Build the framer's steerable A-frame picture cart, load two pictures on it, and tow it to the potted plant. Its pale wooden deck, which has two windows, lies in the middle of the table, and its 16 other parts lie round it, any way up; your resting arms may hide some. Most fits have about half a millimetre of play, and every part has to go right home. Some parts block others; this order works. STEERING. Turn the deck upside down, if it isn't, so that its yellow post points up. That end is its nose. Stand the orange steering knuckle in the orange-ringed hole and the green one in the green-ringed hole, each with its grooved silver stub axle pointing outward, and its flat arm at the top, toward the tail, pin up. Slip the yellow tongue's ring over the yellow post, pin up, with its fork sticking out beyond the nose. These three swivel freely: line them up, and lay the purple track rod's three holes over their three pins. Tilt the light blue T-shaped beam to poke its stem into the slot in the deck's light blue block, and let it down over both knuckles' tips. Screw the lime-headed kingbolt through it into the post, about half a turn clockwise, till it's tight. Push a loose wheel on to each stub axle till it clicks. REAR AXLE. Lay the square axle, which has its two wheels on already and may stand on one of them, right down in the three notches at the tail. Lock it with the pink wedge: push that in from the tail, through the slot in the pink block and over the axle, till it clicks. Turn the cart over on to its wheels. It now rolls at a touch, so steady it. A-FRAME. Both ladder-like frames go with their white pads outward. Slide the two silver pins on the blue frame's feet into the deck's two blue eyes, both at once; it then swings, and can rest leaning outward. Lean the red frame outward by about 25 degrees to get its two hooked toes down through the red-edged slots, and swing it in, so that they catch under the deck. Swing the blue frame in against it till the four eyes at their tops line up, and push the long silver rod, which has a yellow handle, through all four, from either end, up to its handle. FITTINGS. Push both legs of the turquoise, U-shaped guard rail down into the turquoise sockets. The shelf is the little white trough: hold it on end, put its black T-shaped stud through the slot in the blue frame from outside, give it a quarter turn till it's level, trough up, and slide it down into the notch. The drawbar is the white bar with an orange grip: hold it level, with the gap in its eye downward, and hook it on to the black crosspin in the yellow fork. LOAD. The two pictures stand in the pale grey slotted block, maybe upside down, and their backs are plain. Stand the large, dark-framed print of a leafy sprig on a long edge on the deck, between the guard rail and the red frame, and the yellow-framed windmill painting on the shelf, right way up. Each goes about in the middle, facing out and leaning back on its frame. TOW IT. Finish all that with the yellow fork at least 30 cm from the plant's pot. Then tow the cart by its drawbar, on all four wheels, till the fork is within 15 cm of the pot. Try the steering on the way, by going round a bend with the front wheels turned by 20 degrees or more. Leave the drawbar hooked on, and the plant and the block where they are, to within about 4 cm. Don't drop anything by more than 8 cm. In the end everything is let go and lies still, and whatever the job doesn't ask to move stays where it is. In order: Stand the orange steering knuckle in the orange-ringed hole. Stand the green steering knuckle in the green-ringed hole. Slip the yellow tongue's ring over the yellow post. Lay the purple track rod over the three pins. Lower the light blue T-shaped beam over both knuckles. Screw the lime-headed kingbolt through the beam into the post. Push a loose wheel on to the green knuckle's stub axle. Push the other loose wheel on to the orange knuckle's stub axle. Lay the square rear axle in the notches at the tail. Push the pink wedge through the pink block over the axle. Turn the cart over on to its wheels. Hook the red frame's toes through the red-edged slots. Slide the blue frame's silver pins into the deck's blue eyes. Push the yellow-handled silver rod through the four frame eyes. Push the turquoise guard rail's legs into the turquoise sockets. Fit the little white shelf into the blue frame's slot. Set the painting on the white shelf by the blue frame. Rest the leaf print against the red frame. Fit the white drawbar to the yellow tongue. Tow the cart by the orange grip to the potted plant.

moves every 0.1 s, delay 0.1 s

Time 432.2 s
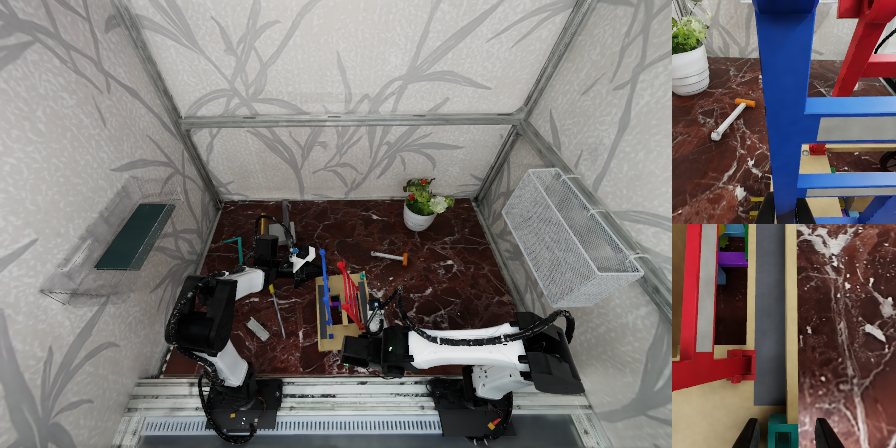C550 R521701313497587549600499506032 L488688359598521508508499400010

R497501500
R498500499
hold
hold
hold
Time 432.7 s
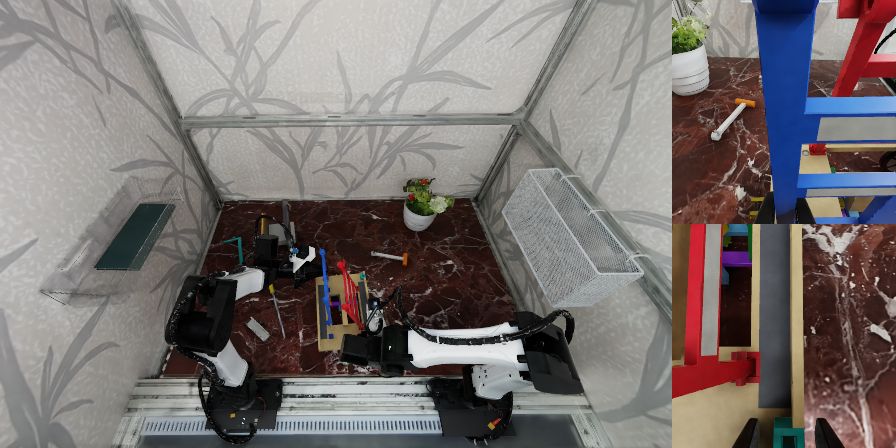C550 R521701313496588548600501507032 L488688359598521508508499400010

hold
R500500500500500501493
R500500500500500501493
R500500500500500500486
R501500500500500500486
R501500500500500500488
